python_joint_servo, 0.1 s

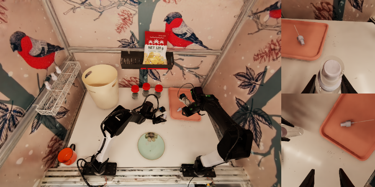R joints 6 87 75 -60 -5 -23, 326 -254 177, 28 13 -95, 50 -87 3, 40. L joints -39 124 68 27 42 21, 334 -119 79, 6 -92 -39, -100 -7 0, 36. Camera -153 78 916, 66 -1 -75, 1 -100 3
right.servo_j([0.107, 1.519, 1.316, -1.056, -0.092, -0.401])
right.gripper.move(0.040)
left.servo_j([-0.687, 2.168, 1.183, 0.469, 0.736, 0.370])
left.gripper.move(0.036)

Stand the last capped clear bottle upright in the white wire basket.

left.servo_j([-0.678, 2.074, 1.204, 0.341, 0.744, 0.376])
left.gripper.move(0.014)
